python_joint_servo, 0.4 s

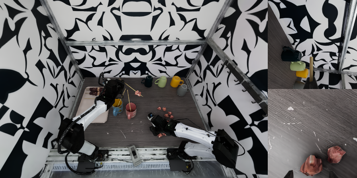R joints 51 67 32 -32 7 16, 173 -127 46, 34 22 -91, 55 -83 0, 51. L joints -26 86 64 9 -7 -86, 445 105 280, 91 -33 -26, 20 -19 96, 3. Camera -128 41 909, 62 -2 -78, -2 -100 1
right.servo_j([0.884, 1.177, 0.559, -0.558, 0.127, 0.271])
right.gripper.move(0.051)
left.servo_j([-0.456, 1.506, 1.114, 0.154, -0.127, -1.494])
left.gripper.move(0.003)

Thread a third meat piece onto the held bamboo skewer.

right.servo_j([0.883, 1.210, 0.522, -0.486, 0.126, 0.271])
right.gripper.move(0.044)
left.gripper.move(0.000)
